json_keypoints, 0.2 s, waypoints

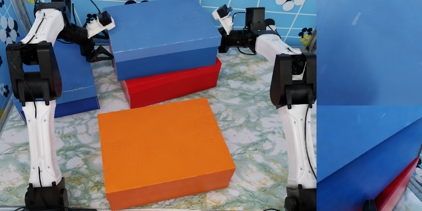R 624 -114 133, 38 88 -30, 90 -43 -12, 0. L 530 228 164, 31 -72 -63, -95 -26 -17, 90. Camera -262 38 791, 65 2 -76, 2 -100 0
{"right": {"points": [578.4, -218.8, 168.6, 614.8, -109.2, 134.2, 632.7, -117.8, 131.9]}, "left": {"points": [493.0, 313.6, 238.8, 477.4, 213.3, 154.5, 581.9, 241.8, 172.9]}}

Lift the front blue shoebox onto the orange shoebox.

{"right": {"points": [568.2, -198.4, 203.9, 597.4, -85.3, 174.6, 616.0, -92.4, 172.7]}, "left": {"points": [489.8, 284.9, 280.7, 471.5, 179.5, 203.1, 576.9, 200.6, 228.3]}}
